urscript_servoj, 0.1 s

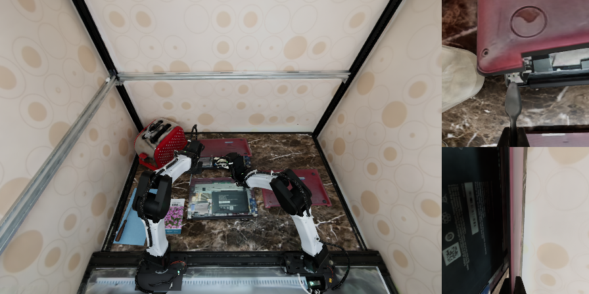R joints 40 130 81 20 32 -73, 508 -3 79, 91 6 -41, 41 1 91, 5. L joints -16 111 79 -38 -12 -8, 427 214 61, 37 10 -92, -9 -98 -14, 5. Camera -105 66 907, 63 0 -77, 0 -100 0
servoj([0.6970, 2.2633, 1.4171, 0.3481, 0.5647, -1.2820]) # right
rq_move(243) # right
servoj([-0.2760, 1.9456, 1.3731, -0.6568, -0.2016, -0.1310]) # left
rq_move(240) # left

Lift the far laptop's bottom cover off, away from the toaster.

servoj([0.7003, 2.1895, 1.3958, 0.3936, 0.6027, -1.3455]) # right
rq_move(255) # right
servoj([-0.2860, 1.9111, 1.3258, -0.6283, -0.2118, -0.1387]) # left
rq_move(255) # left
